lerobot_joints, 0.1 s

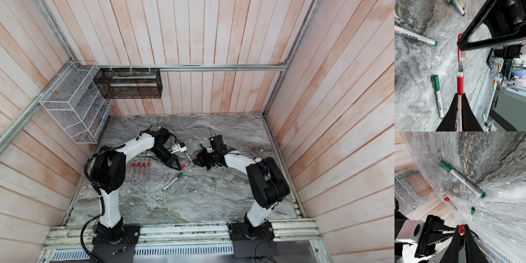R joints 23 97 54 -10 -39 76, 320 -52 86, 17 76 -62, -57 -44 -69, 9. L joints -26 117 88 -64 47 19, 279 30 92, -36 -63 -69, -55 -45 70, 7. Camera -122 -56 889, 63 -2 -78, -3 -100 0
{"right_j1.pos": 22.9, "right_j2.pos": 97.4, "right_j3.pos": 53.9, "right_j4.pos": -10.2, "right_j5.pos": -39.3, "right_j6.pos": 76.1, "right_grip.pos": 9, "left_j1.pos": -26.0, "left_j2.pos": 117.3, "left_j3.pos": 88.1, "left_j4.pos": -64.3, "left_j5.pos": 46.7, "left_j6.pos": 19.1, "left_grip.pos": 8}

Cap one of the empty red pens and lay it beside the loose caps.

{"right_j1.pos": 19.7, "right_j2.pos": 98.7, "right_j3.pos": 55.7, "right_j4.pos": -11.8, "right_j5.pos": -40.4, "right_j6.pos": 73.8, "right_grip.pos": 0, "left_j1.pos": -26.6, "left_j2.pos": 117.5, "left_j3.pos": 88.2, "left_j4.pos": -65.2, "left_j5.pos": 46.5, "left_j6.pos": 19.4, "left_grip.pos": 0}
